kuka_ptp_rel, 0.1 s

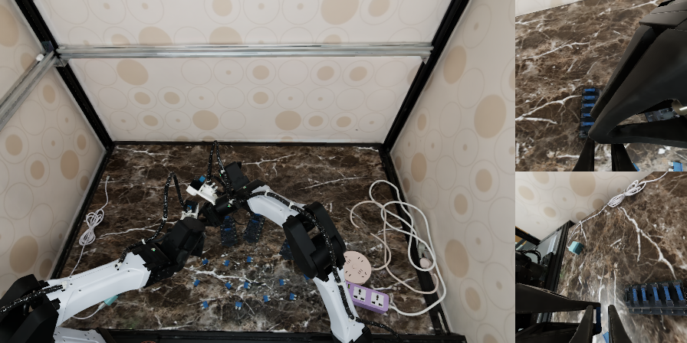R joints 36 127 96 -23 -56 -10, 343 109 132, -22 87 -44, 82 -8 -56, 15. L joints -44 83 44 -11 -30 -19, 318 117 120, 75 -3 -66, -16 -98 -14, 15. Camera -100 -74 929, 62 -1 -79, -2 -100 -1

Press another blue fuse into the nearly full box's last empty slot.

R: PTP_REL {A1 -0.01, A2 -0.07, A3 0.13, A4 -0.19, A5 0.03, A6 0.00}
R: GRIP(8.6)
L: GRIP(9.3)
